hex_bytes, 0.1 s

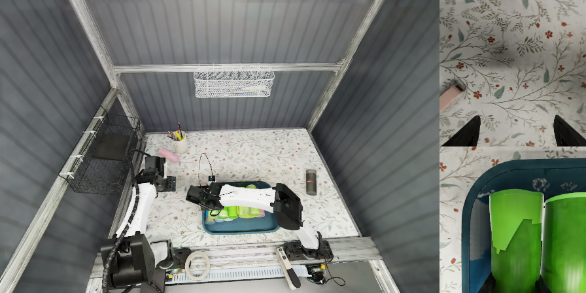R -33 833 338, -3 93 37, 100 1 5, 33. L -254 772 399, -2 91 42, 100 0 5, 70. Camera 908, 0 77 63, 100 0 0

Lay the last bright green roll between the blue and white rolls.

7F8801802800800800FFF800800800800800800482
